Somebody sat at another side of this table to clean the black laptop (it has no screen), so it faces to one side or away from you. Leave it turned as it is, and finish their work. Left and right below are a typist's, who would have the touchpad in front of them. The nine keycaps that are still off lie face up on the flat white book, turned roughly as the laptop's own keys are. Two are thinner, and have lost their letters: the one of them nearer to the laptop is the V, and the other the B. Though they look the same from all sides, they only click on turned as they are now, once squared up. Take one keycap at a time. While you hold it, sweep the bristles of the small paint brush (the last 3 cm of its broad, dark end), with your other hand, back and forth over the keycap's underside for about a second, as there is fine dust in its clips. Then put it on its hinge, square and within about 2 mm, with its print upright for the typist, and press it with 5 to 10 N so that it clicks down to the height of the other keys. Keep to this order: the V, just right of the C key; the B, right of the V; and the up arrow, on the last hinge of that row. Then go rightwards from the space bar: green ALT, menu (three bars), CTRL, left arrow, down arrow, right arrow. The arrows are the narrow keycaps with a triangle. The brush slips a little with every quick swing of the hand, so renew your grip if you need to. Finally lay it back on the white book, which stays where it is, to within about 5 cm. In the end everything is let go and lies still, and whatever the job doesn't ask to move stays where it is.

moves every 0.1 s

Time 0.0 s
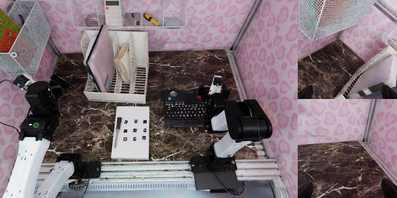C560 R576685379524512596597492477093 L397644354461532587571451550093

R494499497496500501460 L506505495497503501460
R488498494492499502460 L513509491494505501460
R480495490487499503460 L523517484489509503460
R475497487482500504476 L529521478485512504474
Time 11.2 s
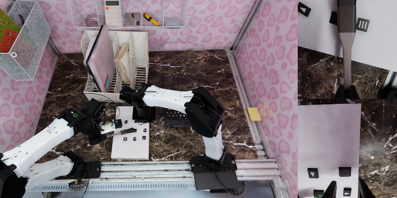C560 R490703335500600499600500496030 L444700315521598504527499404010

L508495501500503495491
L507495501501502495491
L506495502501501496491
L505496503
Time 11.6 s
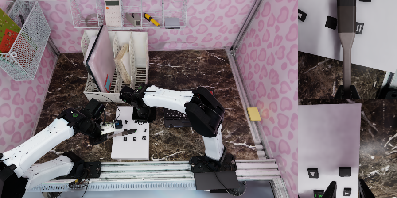C560 R490703335500600499600500496030 L445700314524597503525496403010

L503496504
L502497504
L501498503
L500499502
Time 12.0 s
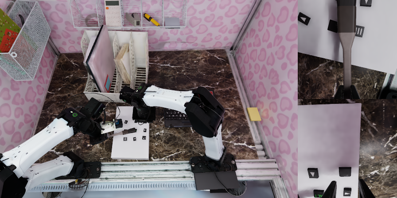C560 R490703335500600499600500496030 L446699315526597504525497403010

hold
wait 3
R498504503
R497507506500501499500
R497506506
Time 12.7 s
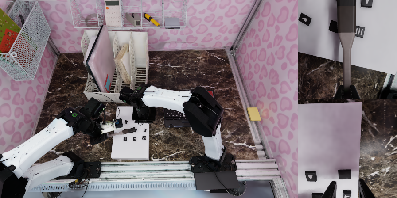C560 R490705335502600498600498496030 L446699315526596504525497403010

R497506506
R497504505
R497505505502501502500
R499506504
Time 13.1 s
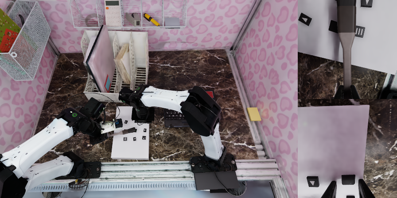C560 R489706336501600498600499496030 L446699315526596504525497403010

R501509503
R503511502
R503510502
R504510501
R505510501
R505510501
R505510501
R505510501
R504510500
R504510500
R504510500
R504510500
R504510500
R504510501
R504510501
R504510500
R504507500
R504504500
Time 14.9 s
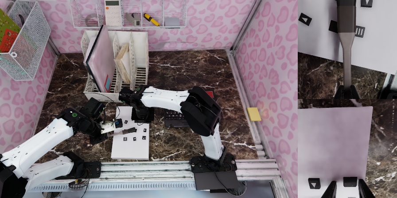C560 R488707336500600499600500496030 L446699315526596504525497403010

R504504501500501499480
R504504501500501499480
R503504501500501499489
R502504500
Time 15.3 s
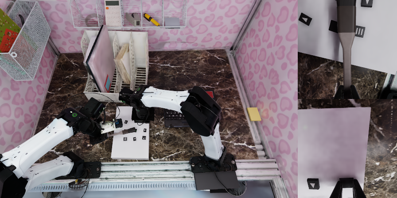C560 R489707336501600499600499496015 L446699315526597504525498403010

R503504500
R503504500
R503489500499501499506
R502474499
R501470500
R499463500500496507500
R499461498499491515500
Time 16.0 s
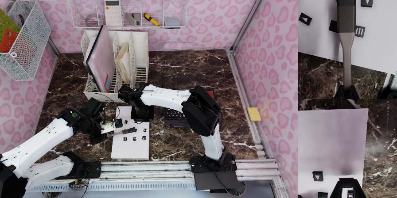C560 R488703336500600498600500497015 L446699315526597504525498403009

R497456494499487521500
R493452491499484526500
R485456485500483528500 L506500505
R481463481499482528500 L511500510
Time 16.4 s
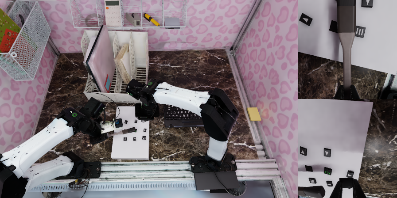C560 R489694333481598494598519507015 L446699316526597504525498403009

R483472485500486521500 L511500510
R482477487501487520500 L512502511
R482479488501489519500 L513502510
R485480488501490517500 L512502510
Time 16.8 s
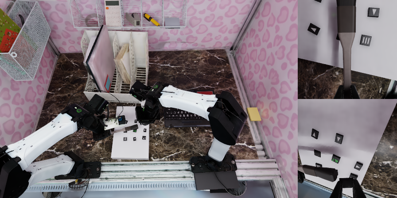C560 R487694329469594488593532516015 L449699319526597504524498403009

R486481494502493514500 L509498507
R488484499503495512500 L505494503
R491487500504496509500 L503493500
R493488500504497508500 L501493498
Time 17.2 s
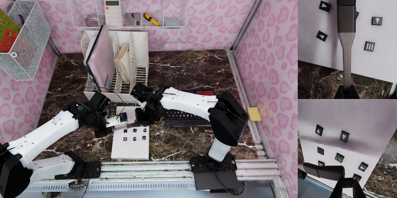C560 R486695328465593487591537518015 L451697321526596506524499403009

R492487501504497508500 L501493496
R493488501503497508500 L501492496
R493486501503497507500 L501495496
R494485500503497506500 L501497496
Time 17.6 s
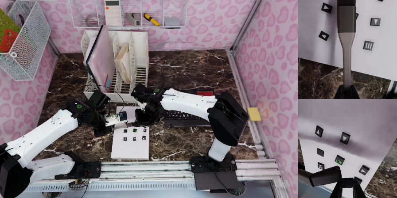C560 R485696328463592487590539519015 L451694321526596506525499403009

R495484500503498506500 L501499496
R495484501503498506500 L502500496
R495484501503498505500 L502500496
R495483501503498505500 L502500497
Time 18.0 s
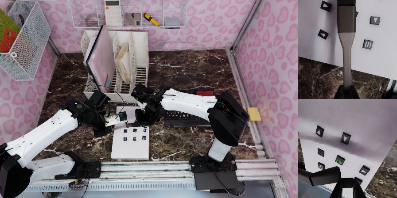C560 R485696328463592487590539519015 L450694321525597505525499403009

R496484501503498505500 L502500498
R496487501502498504500 L503499498
R496492501501499503500 L503499499
R496496501 L502500499
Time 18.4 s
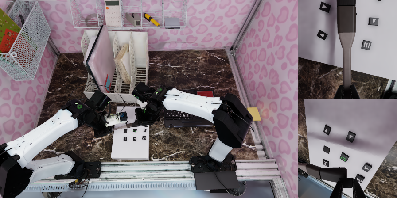C560 R484693328460591489588542521015 L451694321525597505525499403009

R497497501
R497498501
hold
hold
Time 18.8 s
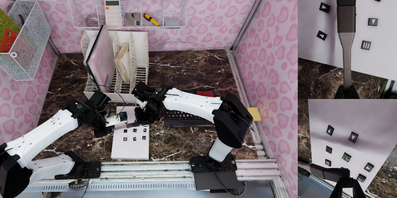C560 R484692328459590489588543521015 L451694321525597505525498403009

hold
L498501505
L497502511
L499501504
L502500496
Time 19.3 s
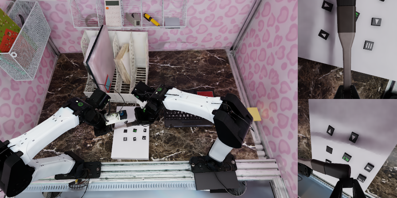C560 R484692328459590489588543521015 L451695322525597503526496404009

L504499487
L504499482
L498501492
L493504504
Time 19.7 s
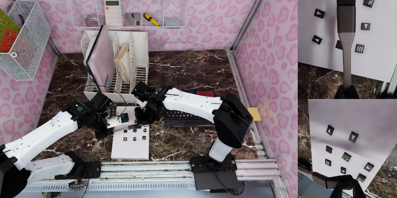C560 R484692328459590489588543521015 L453693318527596504524497403009

L490505513
L490505518
R501502499 L496501508
R501502499 L502499497502502501491
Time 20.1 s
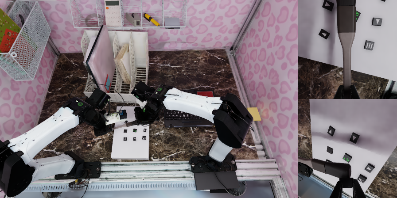C560 R483692328458590489588543522015 L451695322525597503527496404009

R501501499 L505498487503503500491
R501502499 L504499482
L498500493
L493504504
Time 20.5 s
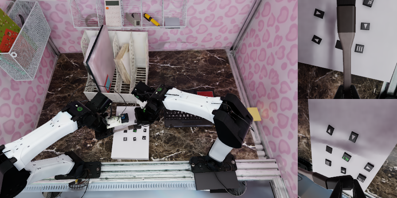C560 R484692328459590489588543521015 L453693318527596504524498403009

L490505514500499503491
L490504519
R502501499 L496501508
R502502499 L502499496
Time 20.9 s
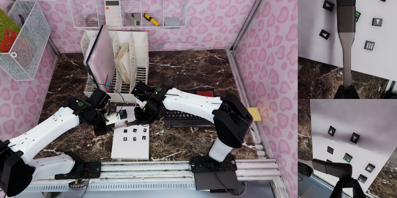C560 R483692328458590489588543522015 L451695322525597503527496404009

R502502499 L504499486
R502502499 L504499482
R511499504500501498500 L492505484
R520497509501502497500 L481510487
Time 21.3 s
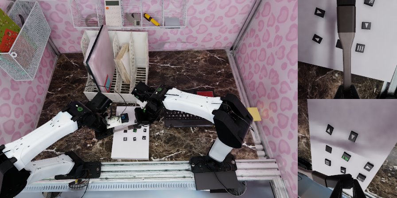C560 R484692328459591488588542521015 L452694318527596505525498403009

R533497514501503494500 L470512489
R544497517502503492500 L464511491
R550496517502503491500 L462511489499502502491
R552496515502502491500 L462510487498504503491
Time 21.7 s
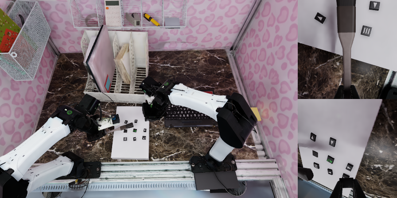C560 R494692334464593491592537516015 L443695317527596507530499405009

R552498514502501491500 L462510485498506503491
R552499512502500490500 L463510484498507503491
R552500512502500490500 L463510482498507503491
R551500512502500490500 L464509481497508502491
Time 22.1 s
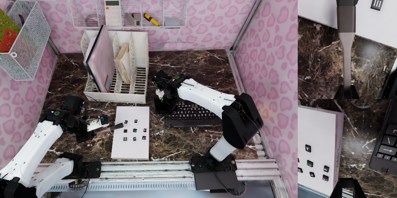C560 R508692340471595494595530512015 L431696317526596509532500405009

R551500512502500490500 L466509481497508502491
R551501511501500490500 L470508481496509502491
R551501511501500490500 L475508481496510501491
R551502510501500490500 L479507481496510500491
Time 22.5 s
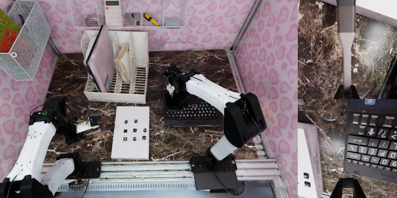C560 R521694347478598497597522509015 L420697315525596510532501405010

R550502510501500490500 L484507483496509500491
R550504510501500490500 L490506484496509500491
R549504510501500490500 L493505485496508499491
R549507509500500490500 L497505486496506499491
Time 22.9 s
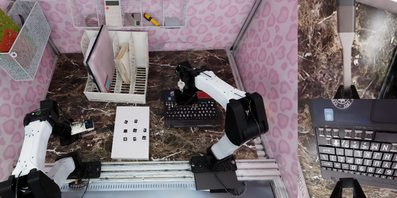C560 R535694353485599500599515505015 L415697314525597509528501404009

R549509509499500489500 L499504487496505499491
R547512508498500489500 L503504488496504499491
R534510503498499491500 L503504488496503499491
R529510503498499493500 L503504489496502499491
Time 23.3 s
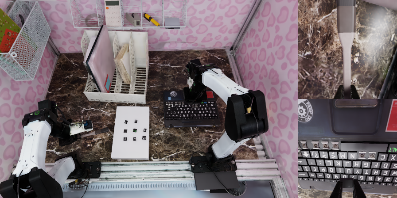C560 R546697357493600501600507502015 L415698314525597508527502404009

R526511503499499494500 L503504489496502499491
R526513503499500494500 L503504490496502499491
R525512503498500494500 L502503492497501499491
R517508500499499495500 L501502495
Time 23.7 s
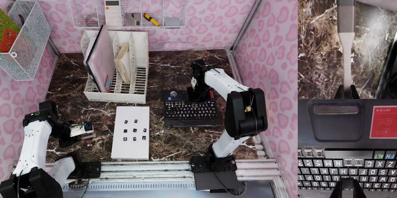C560 R552700359497600501600503501015 L416698312526596505525498403009

R513508499499499496500 L500501497
R511508498499499496500
R512510497498500496500
R512510497498500496500
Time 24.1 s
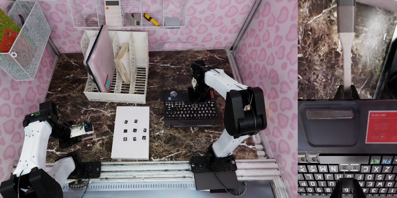C560 R554702360500600502600500502015 L416698311526596504524498403009

R510510496498500497500
R509510496498500498500
R508509495
R507508495
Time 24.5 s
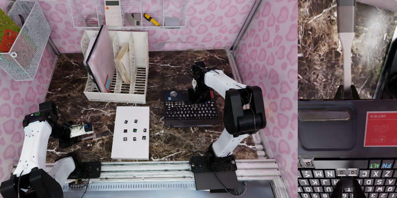C560 R554704360500600503600500501015 L416698311526596504525498403009

R507506495498500498500
R506504495
R506504494497500498500
R506503493497500498500
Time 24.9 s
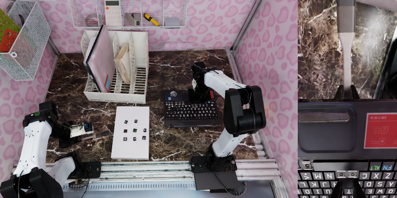C560 R554705361500600503600500501015 L416698311526596504525498403009

R506503493497500498500
R506502494497500498500
R505501495
R503501496
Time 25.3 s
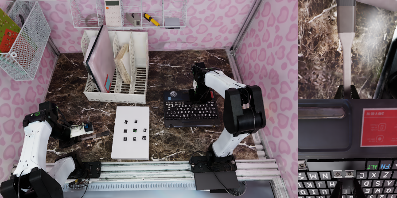C560 R556705360502600501600498501015 L416698311526596504525498403009

R501500497
hold
hold
hold
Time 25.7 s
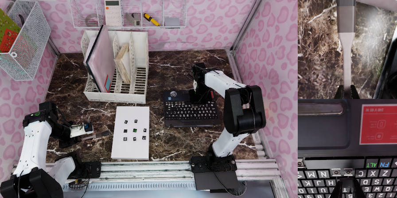C560 R556705359502600500600498501015 L416698311526596504525498403009

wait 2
R500502502
R501504503
R501505503
R501506504
